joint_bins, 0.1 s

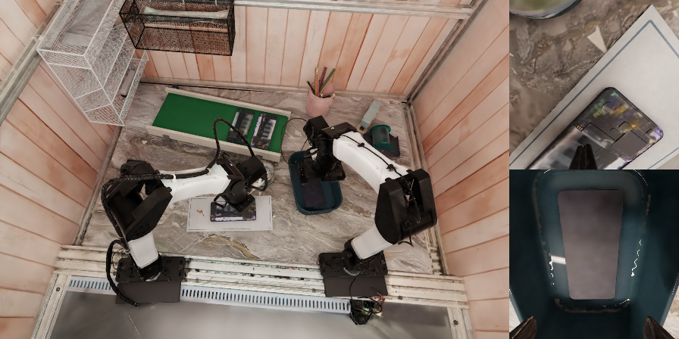R joints 21 89 64 -65 1 17, 246 -213 98, -1 0 -100, 7 -100 0, 86. L joints -54 104 64 -44 0 -6, 198 36 31, 6 -7 -100, -74 -67 1, 1. Camera -151 0 942, 46 -2 -89, -3 -100 0

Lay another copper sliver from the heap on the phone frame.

128 128 128 128 128 128 238 129 130 125 133 128 129 0
